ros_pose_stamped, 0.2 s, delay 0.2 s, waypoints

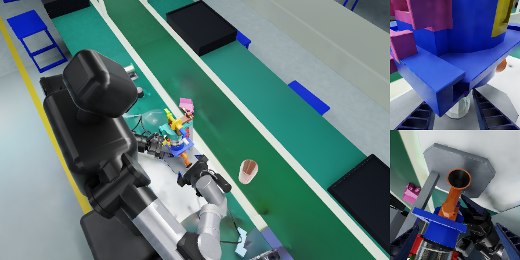R 270 -110 154, 14 71 -68, -93 -14 -34, 102. L 282 22 66, 75 -65 -15, -65 -76 1, 48. Camera 26 -536 1228, 29 45 -84, 83 -55 0
right_pose: {position: {x: 0.2699, y: -0.1098, z: 0.1543}, orientation: {x: -0.735, y: 0.550, z: 0.171, w: 0.359}}
right_gripper: {position: 0.1022}
left_pose: {position: {x: 0.2823, y: 0.0215, z: 0.0664}, orientation: {x: 0.710, y: -0.262, z: 0.612, w: 0.231}}
left_gripper: {position: 0.0476}

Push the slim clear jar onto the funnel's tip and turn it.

right_pose: {position: {x: 0.2701, y: -0.1095, z: 0.1546}, orientation: {x: -0.734, y: 0.548, z: 0.169, w: 0.363}}
right_gripper: {position: 0.1027}
left_pose: {position: {x: 0.2823, y: 0.0208, z: 0.0664}, orientation: {x: 0.666, y: -0.356, z: 0.578, w: 0.310}}
left_gripper: {position: 0.0454}
